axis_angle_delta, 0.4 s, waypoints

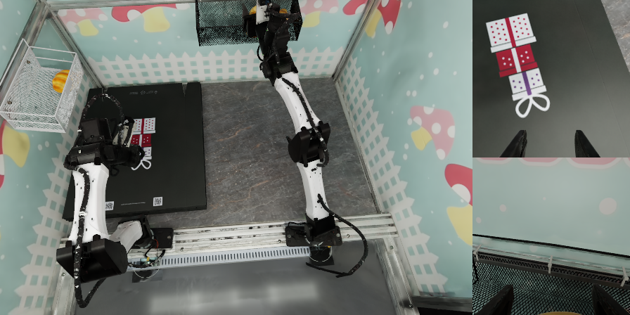R 647 -91 459, 94 24 22, 22 -97 12, 71. L 250 318 197, 51 -13 -85, -23 -97 1, 42. Camera -166 -7 965, 46 -2 -89, -2 -100 1

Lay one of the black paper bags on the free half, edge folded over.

right position: 0.1 0.1 -0.5; rotation: -0.65 0.76 -0.06 0.9; gripper: 7.2
left gripper: 2.2
